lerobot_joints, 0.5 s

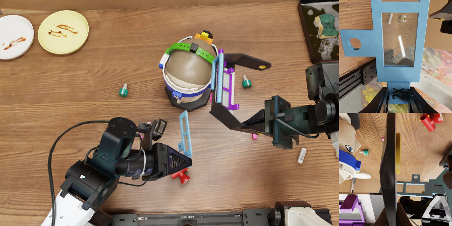R joints 0 72 74 -84 -47 100, 213 -129 262, 12 72 -68, -99 14 -3, 5. L joints -31 51 39 -31 48 -60, 143 14 223, 4 -90 -44, 7 -44 90, 19. Camera 36 34 888, 33 1 -94, -3 -100 -3
{"right_j1.pos": -0.4, "right_j2.pos": 71.7, "right_j3.pos": 74.1, "right_j4.pos": -84.1, "right_j5.pos": -46.9, "right_j6.pos": 100.2, "right_grip.pos": 5, "left_j1.pos": -30.8, "left_j2.pos": 50.6, "left_j3.pos": 39.3, "left_j4.pos": -30.6, "left_j5.pos": 47.7, "left_j6.pos": -59.5, "left_grip.pos": 21}

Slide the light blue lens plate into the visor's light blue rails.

{"right_j1.pos": -0.4, "right_j2.pos": 71.7, "right_j3.pos": 74.1, "right_j4.pos": -84.1, "right_j5.pos": -46.9, "right_j6.pos": 100.2, "right_grip.pos": 0, "left_j1.pos": -33.3, "left_j2.pos": 52.3, "left_j3.pos": 45.5, "left_j4.pos": -28.9, "left_j5.pos": 57.3, "left_j6.pos": -56.6, "left_grip.pos": 0}
